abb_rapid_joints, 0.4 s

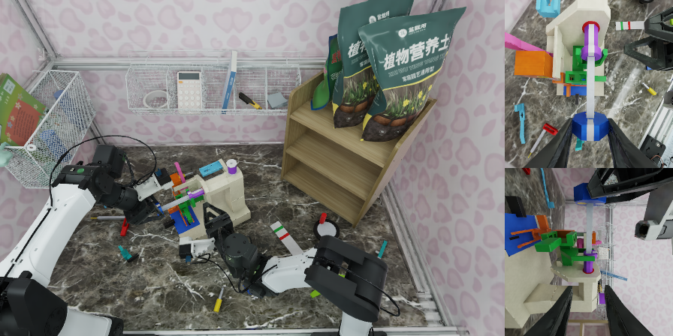R joints 62 101 43 58 31 -90, 296 69 194, 86 52 -1, 1 1 100, 44. L joints -5 84 80 -69 24 50, 300 209 204, 24 -43 -87, -86 -51 2, 44. Camera -122 -55 879, 64 0 -77, -1 -100 -1
T_ROB_R: MoveAbsJ [62.3,100.9,42.6,58.4,31.1,-90.1], vmax, fine, tool0;
T_ROB_R: g_MoveTo 44.2;
T_ROB_L: MoveAbsJ [-5.1,83.6,80.1,-68.8,23.7,50.4], vmax, fine, tool0;
T_ROB_L: g_MoveTo 43.8;

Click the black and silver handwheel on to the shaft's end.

T_ROB_R: g_MoveTo 44.1;
T_ROB_L: MoveAbsJ [-8.0,85.4,80.9,-66.1,22.9,47.4], vmax, fine, tool0;
T_ROB_L: g_MoveTo 0.0;
